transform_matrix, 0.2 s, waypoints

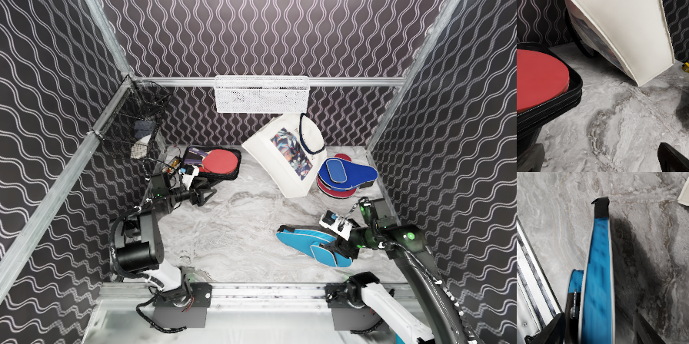R 138 -200 192, 27 51 -82, 87 -48 -1, 54. L 373 244 152, 51 -82 -27, -78 -57 26, 92. Camera -123 38 883, 62 0 -79, 0 -100 0
right matrix: 0.403 0.875 0.270 0.138 0.714 -0.485 0.506 -0.200 0.573 -0.011 -0.819 0.192; gripper: 0.054
left matrix: 0.368 -0.775 0.513 0.373 -0.072 -0.574 -0.816 0.244 0.927 0.264 -0.267 0.152; gripper: 0.092

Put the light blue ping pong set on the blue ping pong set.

right matrix: 0.407 0.876 0.260 0.140 0.716 -0.482 0.504 -0.197 0.567 -0.019 -0.824 0.178
left matrix: 0.368 -0.775 0.513 0.373 -0.074 -0.575 -0.815 0.244 0.927 0.262 -0.269 0.152
